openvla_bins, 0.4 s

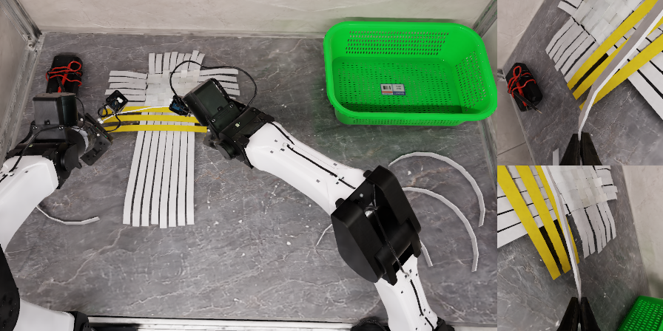R -47 -101 870, -9 -29 95, 41 -88 -23, 1. L -325 -80 864, -3 -30 95, 68 69 23, 1. Camera 859, 1 -40 -92

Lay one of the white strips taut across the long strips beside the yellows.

126 145 142 133 130 131 0 126 136 142 138 124 147 0
